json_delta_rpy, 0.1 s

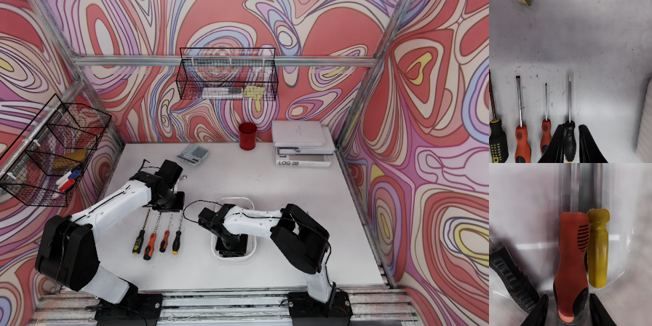R 165 -29 31, -6 -10 -99, -13 -99 11, 38. L 308 192 109, 25 0 -97, 0 -100 0, 12. Camera -122 -57 883, 64 -1 -77, -1 -100 0

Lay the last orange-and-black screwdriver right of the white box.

{"right": {"position": {"x": 0.2, "y": -0.2, "z": -0.3}, "rotation": {"roll": -0.1, "pitch": -0.1, "yaw": -0.1}}}
